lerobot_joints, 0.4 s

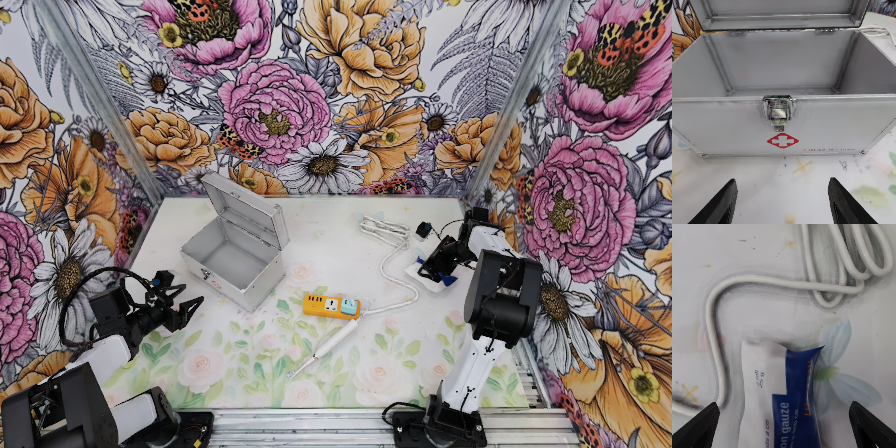R joints -18 112 79 -45 -28 -63, 411 -352 69, 33 38 -87, 75 -66 0, 94. L joints 27 67 18 7 53 37, 288 303 102, 77 -50 -40, -56 -83 -2, 64. Camera -130 -69 868, 65 -1 -76, 0 -100 1
{"right_j1.pos": -17.7, "right_j2.pos": 112.1, "right_j3.pos": 79.2, "right_j4.pos": -44.6, "right_j5.pos": -27.7, "right_j6.pos": -63.2, "right_grip.pos": 100, "left_j1.pos": 27.4, "left_j2.pos": 66.9, "left_j3.pos": 18.0, "left_j4.pos": 7.0, "left_j5.pos": 52.8, "left_j6.pos": 36.9, "left_grip.pos": 68}

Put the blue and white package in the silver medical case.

{"right_j1.pos": -17.7, "right_j2.pos": 114.6, "right_j3.pos": 73.4, "right_j4.pos": -36.0, "right_j5.pos": -26.9, "right_j6.pos": -60.9, "right_grip.pos": 100, "left_j1.pos": 27.4, "left_j2.pos": 66.9, "left_j3.pos": 18.0, "left_j4.pos": 7.0, "left_j5.pos": 52.8, "left_j6.pos": 36.9, "left_grip.pos": 68}
